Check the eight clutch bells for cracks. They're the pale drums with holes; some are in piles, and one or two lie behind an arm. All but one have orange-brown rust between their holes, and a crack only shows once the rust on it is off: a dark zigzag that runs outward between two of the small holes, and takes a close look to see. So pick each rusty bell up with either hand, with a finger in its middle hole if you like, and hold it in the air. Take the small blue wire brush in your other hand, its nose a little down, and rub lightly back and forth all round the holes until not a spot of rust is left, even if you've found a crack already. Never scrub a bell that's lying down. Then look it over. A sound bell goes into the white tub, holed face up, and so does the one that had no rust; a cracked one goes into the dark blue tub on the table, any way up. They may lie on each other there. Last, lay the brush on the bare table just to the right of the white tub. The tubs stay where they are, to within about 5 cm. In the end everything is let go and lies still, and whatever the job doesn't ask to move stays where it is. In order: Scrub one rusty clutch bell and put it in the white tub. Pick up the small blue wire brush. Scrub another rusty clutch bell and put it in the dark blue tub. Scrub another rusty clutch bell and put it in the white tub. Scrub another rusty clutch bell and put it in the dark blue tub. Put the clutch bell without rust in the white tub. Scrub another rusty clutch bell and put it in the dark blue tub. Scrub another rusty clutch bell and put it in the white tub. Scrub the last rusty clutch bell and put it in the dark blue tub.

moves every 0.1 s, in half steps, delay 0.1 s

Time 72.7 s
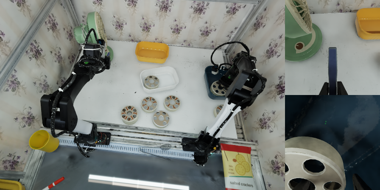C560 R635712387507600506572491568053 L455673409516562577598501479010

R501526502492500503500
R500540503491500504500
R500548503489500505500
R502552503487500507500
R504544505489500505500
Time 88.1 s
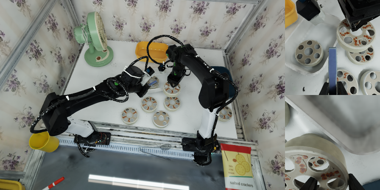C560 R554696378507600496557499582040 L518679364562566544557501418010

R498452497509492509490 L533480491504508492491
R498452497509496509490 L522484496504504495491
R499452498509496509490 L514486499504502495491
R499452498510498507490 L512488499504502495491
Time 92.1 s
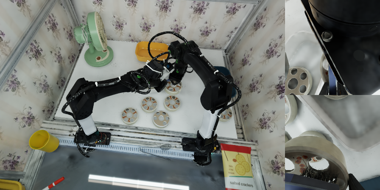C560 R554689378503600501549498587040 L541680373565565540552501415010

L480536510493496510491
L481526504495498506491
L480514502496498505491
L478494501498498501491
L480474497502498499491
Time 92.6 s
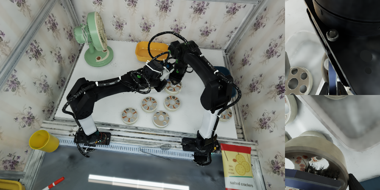C560 R554689378504600500549498587040 L541681373564565541553501415010

R500502497500502500490 L462474478
R502502496500504500490 L443476462
R502502496 L447492457498502501491
R502498499500506500490 L465510461496504505491
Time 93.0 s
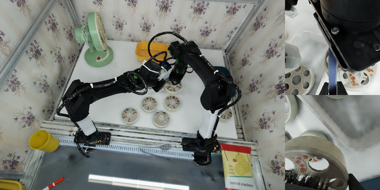C560 R554689377504600500550499587040 L537677371565563542553502415010

R500496503 L482542476493504510491
R500496503 L489564481489504515491
R500494503 L479566488489500515491
R500496503 L469562498488498514491
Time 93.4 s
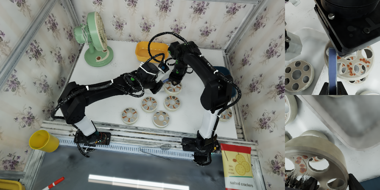C560 R554690377504600499551499586040 L535679369565564541553502415010

R500496503 L457548502491494511491
R500496503 L454534504491494509491
R500496503 L462506495498496504491
R500496500 L474478484502500499491
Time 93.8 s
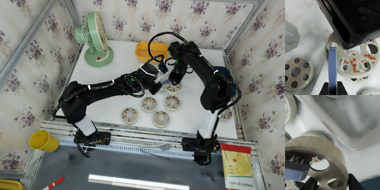C560 R554690377504600499552499586040 L534682370564566541553501415010

R500496500 L496486474500504500491
R500496500 L512500472498508504491
R500496500 L502530482493504510491
R500496500 L486550498491498514491
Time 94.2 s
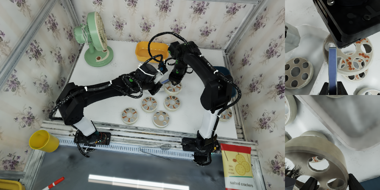C560 R554690377504600499552499586040 L534679368565564540552501414010

R500496500 L465548510492494513491
R500496500 L454538511493492510491
R500496500 L453520507496492508491
R500496500 L457510499496494505491
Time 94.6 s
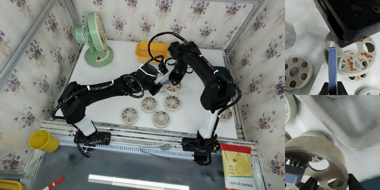C560 R554690377504600499552499586040 L534682369564565540553500415010

R500496500 L466488490500496503491
L472466488503498498491
R503498498500510500490 L465470476503500498491
R506498495500522500490 L459482460502502499491
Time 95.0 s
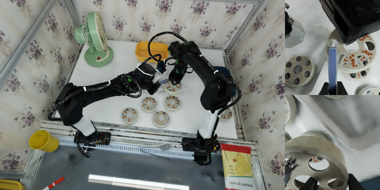C560 R554689378504600500552498585040 L531678368565564541553500415010

R507498493500530500490 L459502446501506502491
R509498491500536500490 L461516439498508504491
R512500489500538500490 L477518433498512504491
R513504488499540498490 L487514433498514504491
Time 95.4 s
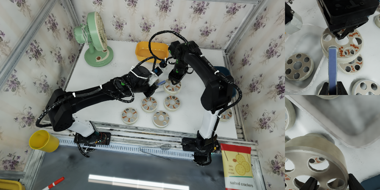C560 R554688377503600501562497579040 L527675362568561540551501414010

R512508489497530500490 L488512452498510504491
R509510491497520500490 L486514473499504506491
R507512493497512500490 L482518488497500507491
R505510494497508500490 L481520491497498507491
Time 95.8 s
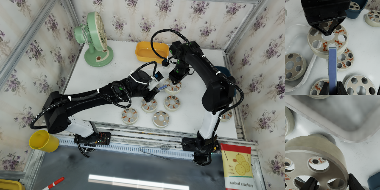C560 R554688377503600500571497570040 L528675355571560537546501411010

R505510496 L480520492497498507491
R505508496 L480520492497498507491
R503508498 L484514494497498507491
R502504499 L490506497
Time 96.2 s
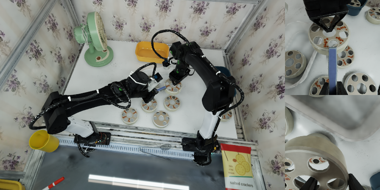C560 R555689376504600499573498568040 L527676355570562537546501411010

L494502499
hold
hold
hold
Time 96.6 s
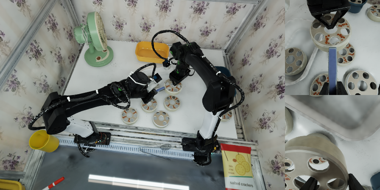C560 R555689376504600499574498568040 L526677354568563537547501412010

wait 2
L526502526498498501491
L549504551498496501491
L559508554498496504491
L550508545
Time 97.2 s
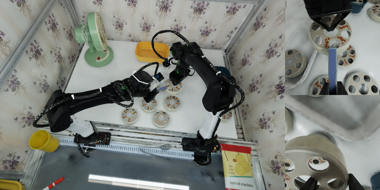C560 R555689376504600499574498568040 L530679357567565536547501412010

L528518529498498504491
L518530522496498505491
L503532515495498506491
L487536509495498506491
